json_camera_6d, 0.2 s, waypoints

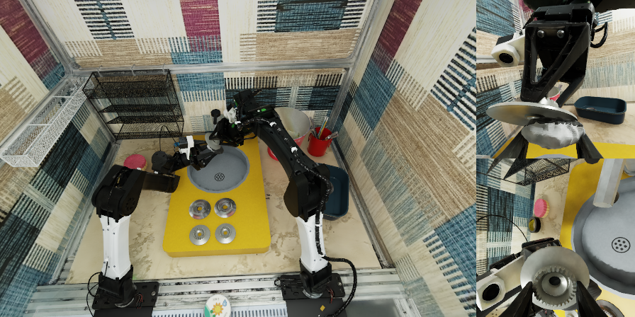R -77 -69 818, -72 25 64, 69 33 65, 42. L -93 -39 838, 93 -36 -7, 29 83 -48, 45. Camera 853, -2 -64 -77
{"right": {"position": [-0.077, -0.069, 0.818], "rotation": [0.047, -0.911, 0.410, 0.689, 0.327, 0.648], "gripper": 0.042}, "left": {"position": [-0.093, -0.039, 0.838], "rotation": [-0.235, -0.427, -0.873, 0.287, 0.828, -0.482], "gripper": 0.045}}

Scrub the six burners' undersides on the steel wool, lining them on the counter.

{"right": {"position": [-0.071, -0.037, 0.796], "rotation": [0.026, -0.892, 0.451, 0.685, 0.344, 0.642], "gripper": 0.028}, "left": {"position": [-0.094, -0.038, 0.841], "rotation": [-0.231, -0.436, -0.870, 0.281, 0.826, -0.489], "gripper": 0.041}}
